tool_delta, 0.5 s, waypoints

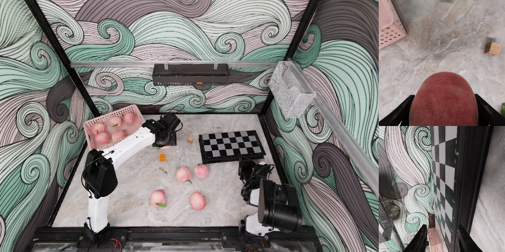R 268 819 463, -9 32 94, 3 95 -32, 37. L -127 752 534, -6 88 46, 100 2 8, 72. Camera 902, 0 76 65, 100 0 0

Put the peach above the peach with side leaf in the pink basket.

R500500500500500500499 L633352557500510498494
